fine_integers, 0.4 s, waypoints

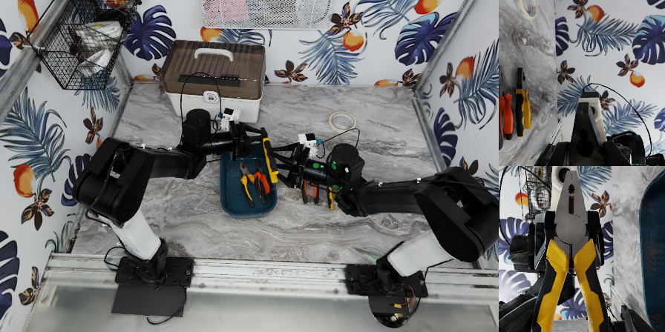R 254 0 184, 32 94 -7, -7 -5 -100, 66. L 326 31 187, 28 -95 -12, 4 -11 99, 24. Camera -183 35 834, 54 3 -84, 4 -100 -1
25441,47,18412,-16125,3067,-2128,6601,32608,3082,18663,16732,2462,2060,2402

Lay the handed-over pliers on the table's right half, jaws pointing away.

26085,287,19211,-15884,3280,-2240,2430,32631,3105,18649,16732,2462,2060,0
